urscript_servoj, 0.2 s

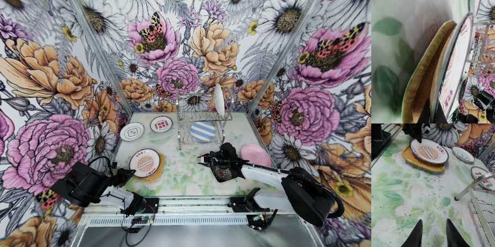R joints 33 78 24 23 -42 -44, 214 -35 118, 17 91 -39, 94 -3 35, 31. L joints 67 98 37 -58 51 39, 173 381 44, 59 -59 -54, 34 -42 84, 6. Camera -65 57 796, 65 -1 -76, -1 -100 0
servoj([0.5694, 1.3565, 0.4204, 0.3937, -0.7393, -0.7718]) # right
rq_move(171) # right
servoj([1.1759, 1.7113, 0.6413, -1.0121, 0.8817, 0.6864]) # left
rq_move(240) # left

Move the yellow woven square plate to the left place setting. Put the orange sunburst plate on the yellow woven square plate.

servoj([0.3918, 1.1431, 0.2823, 0.3364, -0.8009, -0.4748]) # right
servoj([1.1682, 1.7586, 0.6106, -1.0216, 0.8522, 0.6909]) # left
rq_move(255) # left
